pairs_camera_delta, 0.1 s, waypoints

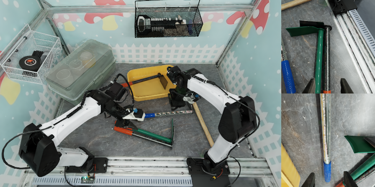R 175 66 812, -11 57 81, 8 82 -57, 37. L -21 148 698, 69 58 42, -30 77 -57, 34. Camera 829, 0 -57 -82

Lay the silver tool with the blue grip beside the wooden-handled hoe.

R: position x=+0 y=+1 z=+2 rotation rx=-0.3 ry=-0.5 rz=-0.4 grip=-1 | L: position x=+0 y=+0 z=+0 rotation rx=+0.6 ry=-0.1 rz=-0.1 grip=+1
